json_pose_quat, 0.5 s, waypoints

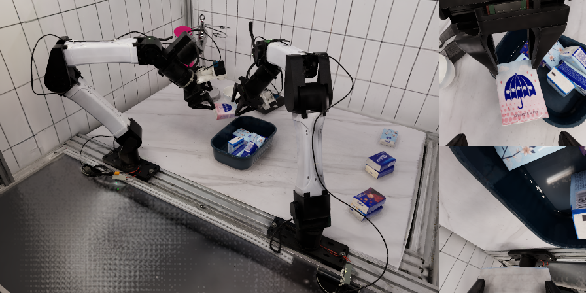R 272 60 163, -18 54 -82, -68 -67 -29, 43. L 207 120 215, 60 -37 -71, -75 -57 -33, 75. Camera -589 -391 718, 69 41 -59, 52 -86 1
{"right": {"position": [0.272, 0.060, 0.163], "rotation": [0.230, -0.896, 0.331, 0.186], "gripper": 0.043}, "left": {"position": [0.207, 0.120, 0.215], "rotation": [0.011, 0.801, -0.463, 0.379], "gripper": 0.075}}

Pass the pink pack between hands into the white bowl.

{"right": {"position": [0.270, 0.068, 0.174], "rotation": [0.274, -0.865, 0.358, 0.220], "gripper": 0.033}, "left": {"position": [0.209, 0.120, 0.214], "rotation": [0.008, 0.803, -0.460, 0.379], "gripper": 0.076}}
